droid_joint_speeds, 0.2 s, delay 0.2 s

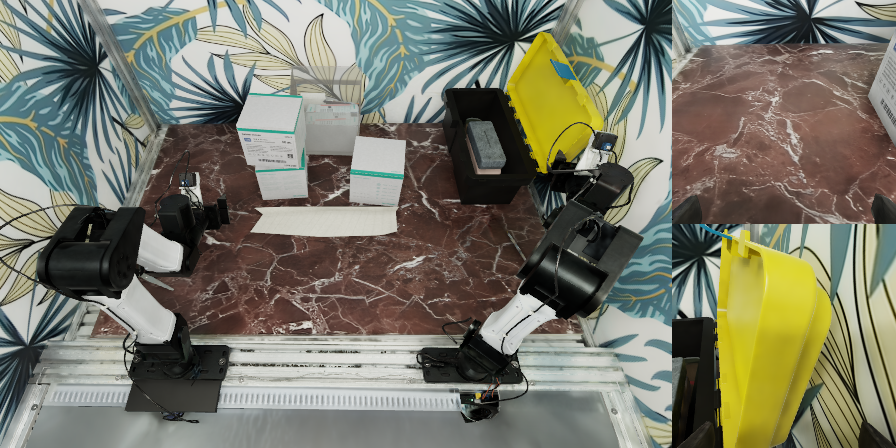R joints -40 90 44 40 -22 -6, 394 -557 221, 94 -32 -11, -31 -95 7, 80. L joints 0 91 18 53 -3 0, 381 312 84, 93 5 -35, 5 -100 -2, 95. Camera -200 -34 832, 56 2 -83, 1 -100 -1

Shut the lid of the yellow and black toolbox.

[0.14, 0.26, 0.26, 0.11, 0.08, -0.53, 0.16, 0.00, 0.00, 0.00, 0.00, 0.00, 0.00, 0.00]
